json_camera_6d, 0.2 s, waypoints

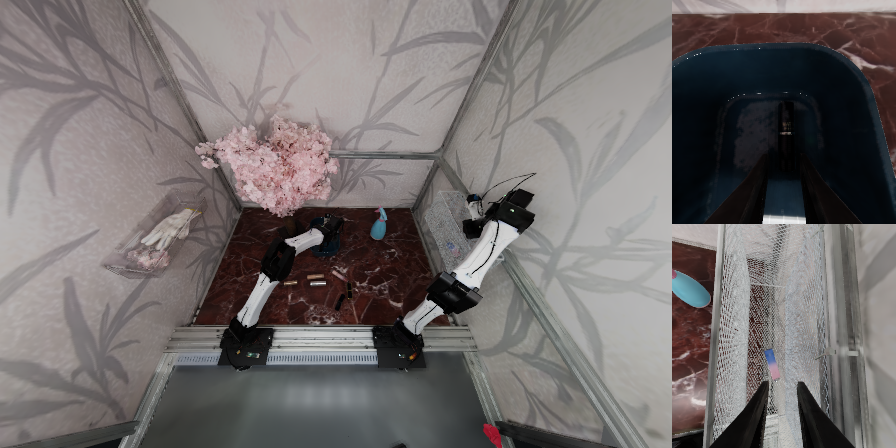R 502 22 703, 22 13 97, 97 -16 -19, 32. L -47 60 1075, -5 1 100, 100 0 5, 32. Camera 899, 2 -64 -77
{"right": {"position": [0.502, 0.022, 0.703], "rotation": [-0.134, -0.977, 0.163, 0.967, -0.165, -0.193], "gripper": 0.032}, "left": {"position": [-0.047, 0.060, 1.075], "rotation": [0.001, -1.000, 0.009, 0.999, 0.002, 0.049], "gripper": 0.032}}

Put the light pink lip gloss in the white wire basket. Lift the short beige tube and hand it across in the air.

{"right": {"position": [0.473, -0.003, 0.658], "rotation": [-0.231, -0.973, 0.013, 0.946, -0.227, -0.229], "gripper": 0.031}, "left": {"position": [-0.056, 0.043, 1.023], "rotation": [0.072, -0.996, 0.060, 0.996, 0.075, 0.041], "gripper": 0.032}}
